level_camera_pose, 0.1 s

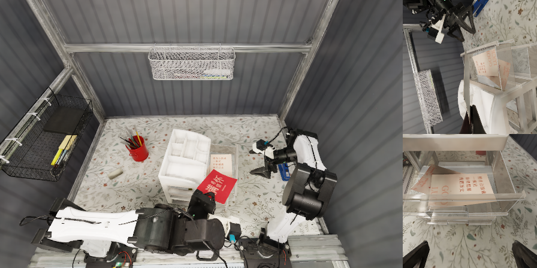R 213 695 413, -83 54 12, 15 1 99, 96. L 27 562 216, 44 48 76, -26 88 -41, 2. Camera 886, -1 77 63, 100 1 0
R553674353417554512515501599096 L507640304544548576474588459002

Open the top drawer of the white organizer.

R553674353417554511515502599097 L507640305543549576475587458000
